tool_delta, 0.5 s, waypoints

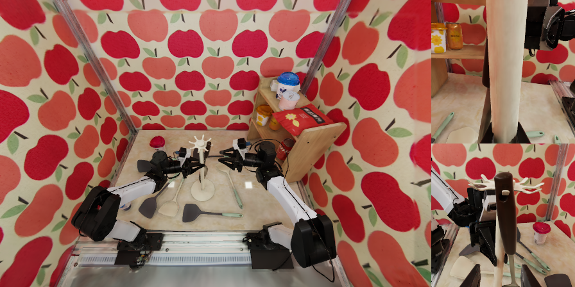R 31 566 398, -99 1 15, 15 3 99, 36. L -63 641 408, 99 0 15, 15 -5 -99, 18. Camera 903, 0 77 64, 100 0 0

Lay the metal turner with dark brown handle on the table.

R494511558497501489501 L500500500500500500495
